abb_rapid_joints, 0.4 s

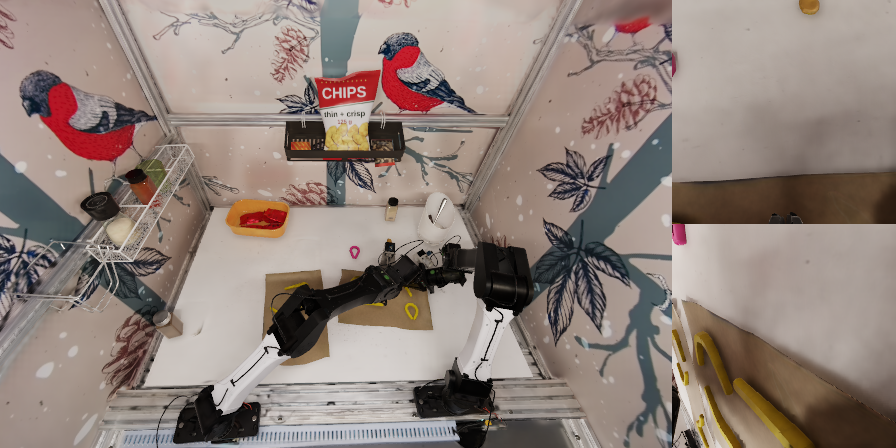R joints -14 118 63 -37 -54 -3, 352 -257 21, 20 79 -58, -15 -56 -81, 0. L joints -60 147 125 -34 -31 -38, 375 -188 57, 70 -17 -70, -22 -98 1, 0. Camera -112 35 858, 67 -7 -74, -8 -100 2
T_ROB_R: MoveAbsJ [-14.1,117.8,62.9,-36.9,-54.0,-2.5], vmax, fine, tool0;
T_ROB_R: g_MoveTo 0.0;
T_ROB_L: MoveAbsJ [-60.4,146.7,125.1,-33.7,-31.0,-38.4], vmax, fine, tool0;
T_ROB_L: g_MoveTo 0.0;

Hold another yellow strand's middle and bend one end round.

T_ROB_R: MoveAbsJ [-13.7,118.3,62.8,-35.6,-53.8,-1.9], vmax, fine, tool0;
T_ROB_L: MoveAbsJ [-59.9,149.9,126.4,-30.7,-30.1,-37.1], vmax, fine, tool0;
